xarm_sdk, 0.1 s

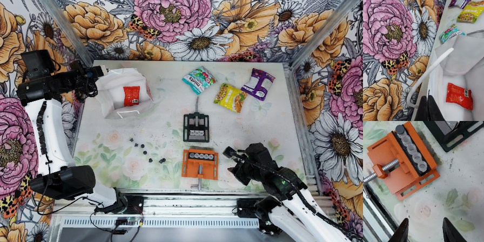R 167 -163 133, 27 37 -89, 82 -58 0, 41. L 440 329 352, 65 -62 -45, -72 -31 -61, 3. Camera 58 51 912, 35 0 -94, 4 -100 1
right.set_servo_cartesian([166.7, -163.5, 132.7, 180.0, -27.2, 54.6])
right.set_gripper_position(377)
left.set_servo_cartesian([440.4, 328.8, 352.2, -125.9, -40.6, -108.6])
left.set_gripper_position(32)

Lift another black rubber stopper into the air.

right.set_servo_cartesian([166.6, -163.5, 132.5, 180.1, -27.3, 54.6])
right.set_gripper_position(381)
left.set_servo_cartesian([440.5, 328.9, 352.2, -125.9, -40.6, -108.6])
left.set_gripper_position(0)
